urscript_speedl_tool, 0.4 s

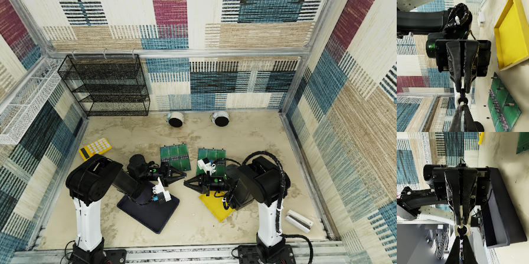R -47 772 369, -100 1 2, 1 100 -1, 4. L -68 772 404, 100 1 -5, -1 100 -1, 3. Camera 884, 0 77 63, 100 1 0

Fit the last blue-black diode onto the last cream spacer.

speedl(in_tool([0.023, 0.000, 0.000, 0.00, 0.13, 0.00]), a=5) # right
rq_move(255) # right
speedl(in_tool([-0.001, 0.001, 0.000, 0.00, 0.00, -0.01]), a=5) # left
rq_move(255) # left
